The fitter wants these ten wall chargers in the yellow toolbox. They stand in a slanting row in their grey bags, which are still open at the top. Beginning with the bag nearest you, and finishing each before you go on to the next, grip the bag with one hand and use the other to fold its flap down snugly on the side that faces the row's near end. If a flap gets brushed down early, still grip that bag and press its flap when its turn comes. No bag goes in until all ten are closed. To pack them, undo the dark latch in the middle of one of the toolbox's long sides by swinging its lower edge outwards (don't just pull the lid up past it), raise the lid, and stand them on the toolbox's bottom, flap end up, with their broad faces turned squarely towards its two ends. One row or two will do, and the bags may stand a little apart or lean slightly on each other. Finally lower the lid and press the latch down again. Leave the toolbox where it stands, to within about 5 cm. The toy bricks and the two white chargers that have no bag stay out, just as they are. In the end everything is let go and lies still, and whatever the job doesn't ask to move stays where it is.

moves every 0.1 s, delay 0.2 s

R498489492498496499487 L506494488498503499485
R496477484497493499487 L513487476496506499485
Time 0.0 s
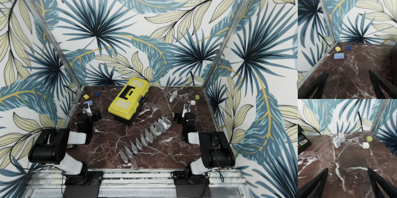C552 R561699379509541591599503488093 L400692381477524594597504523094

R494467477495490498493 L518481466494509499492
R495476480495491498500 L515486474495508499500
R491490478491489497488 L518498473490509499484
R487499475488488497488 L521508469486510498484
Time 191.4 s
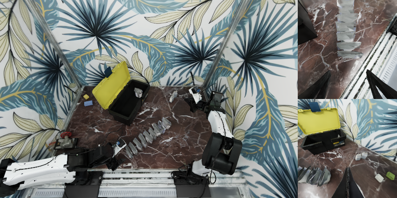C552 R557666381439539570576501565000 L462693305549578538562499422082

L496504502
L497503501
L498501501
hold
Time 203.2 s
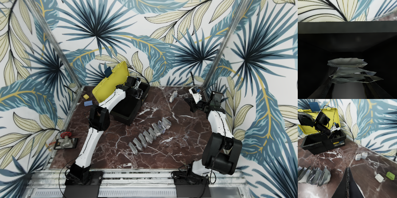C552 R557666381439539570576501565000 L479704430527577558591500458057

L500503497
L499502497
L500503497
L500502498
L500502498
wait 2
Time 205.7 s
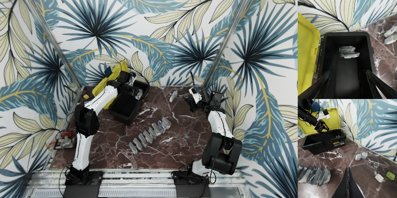C552 R557666381439539570576501565000 L471680413528576559591500458082

L506482456504509499500
L506478468505508499500
L505476467506508498500
L505479464505508498500
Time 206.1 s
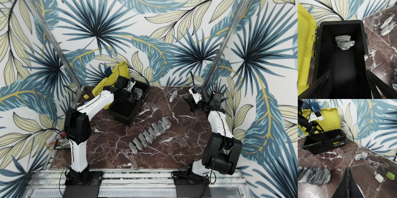C552 R557666381439539570576501565000 L470681402528578556589500455082

L504485453503509499500
L506482464504508498500
L505482465505508498500
L504484462504508498500
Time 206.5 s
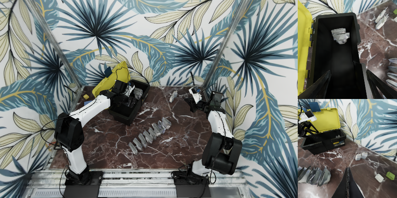C552 R557666381439539570576501565000 L470680391530578554587501450082

L503489453502508499500
L504486463503508498500
L503487463503508498500
L501491460502507499500
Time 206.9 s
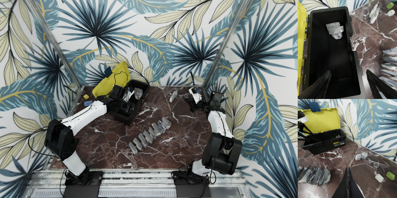C552 R557666381439539570576501565000 L469679380533578553584501446082

L501494451501508500500
L502492461501507499500
L500492461501507500500
L498496458500507500500
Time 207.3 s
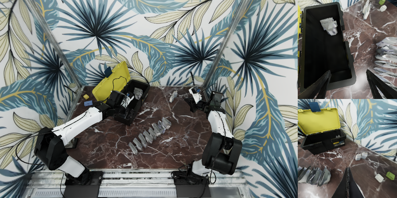C552 R557666381439539570576501565000 L469678366536578551581501441082

L497500449498508501500
L497498459499506501500
L496497460499505501500
L496500457499505501500
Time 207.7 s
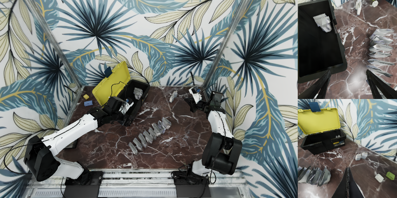C552 R557666381439539570576501565000 L469678356538579548577501437082

L494503449498505502500
L494501460499504501500
L493501461499503501500
L492505459498503501500
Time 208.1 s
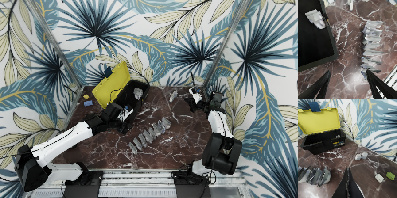C552 R557666381439539570576501565000 L469677344540580544573501432082

L491507451497504502500
L491504462498503501500
L491508464498502502500
L491515463498502502500
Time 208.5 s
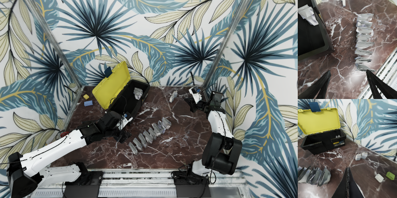C552 R557666381439539570576501565000 L468677332542581541569500428082

L491521455497503503500
L490523458498503502500
L491523467
L491523475499500501500
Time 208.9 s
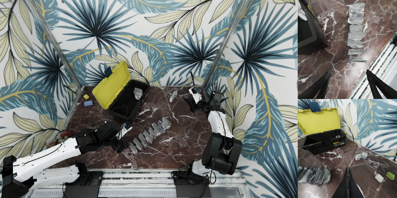C552 R557666381439539570576501565000 L467681319543583537565500424082

L493519481
L496513486
L499511492502499498500
L501510498502499497500
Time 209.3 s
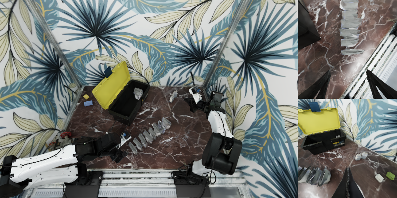C552 R557666381439539570576501565000 L465688311541585533563500422082

L502509501502499497500
L504508501
L504508501
L504510500
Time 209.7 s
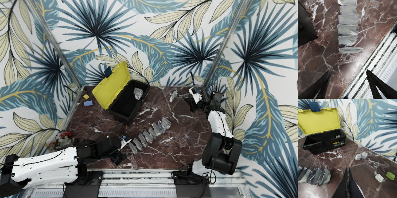C552 R557666381439539570576501565000 L466691309541585534563500423082

L503510499501501499500
L502507499
L501504499
L500503499
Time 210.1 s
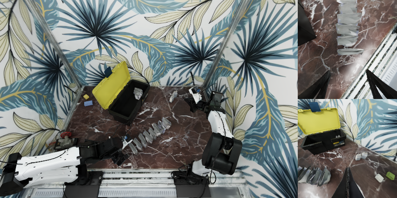C552 R557666381439539570576501565000 L467694310541585534564500423082

L499503498
L499502498
hold
L500498501
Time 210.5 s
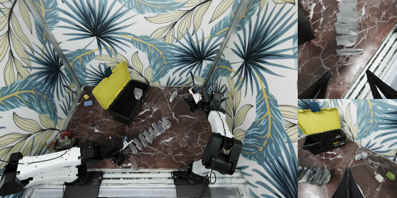C552 R557666381439539570576501565000 L467695309541585534563500423082

hold
hold
hold
hold
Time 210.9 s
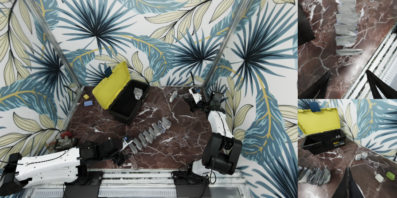C552 R557666381439539570576501565000 L467695309543584534563499422082

L507510508500501500500
L513517513
L517520514500503501500
L519518513500503500500
L518514510500503498500
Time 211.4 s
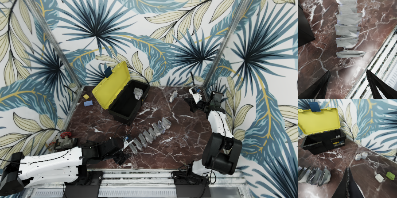C552 R557666381439539570576501565000 L469698311542584535563501423082

L517509509500503496500
L515509508499502497500
L513508506499502498500
L510505503499502498500
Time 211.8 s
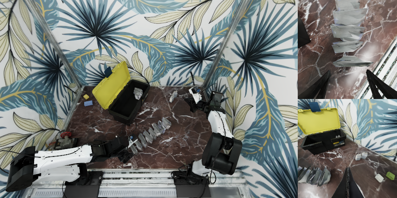C552 R557666381439539570576501565000 L473703315541584535562502422082

L508504502
L508505503
L507508503
L507510503
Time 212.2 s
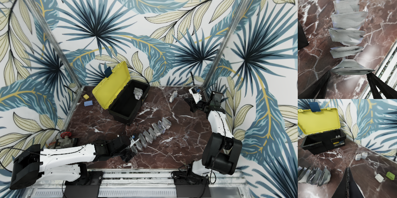C552 R557666381439539570576501565000 L475704316543583535562502422082

L506507502
L505505501
L503503499
L502503499
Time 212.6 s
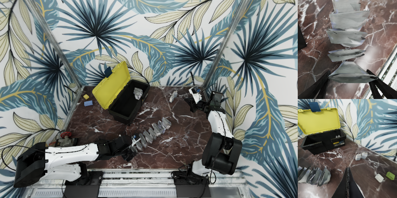C552 R557666381439539570576501565000 L477706317543583535562502422082

L501503498
L501504498
L501503498
L501503499
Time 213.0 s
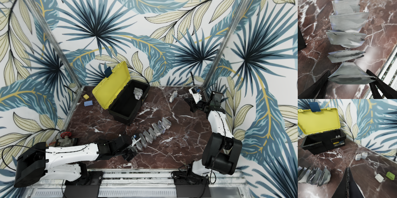C552 R557666381439539570576501565000 L477706317543583535562501421082

hold
hold
hold
hold
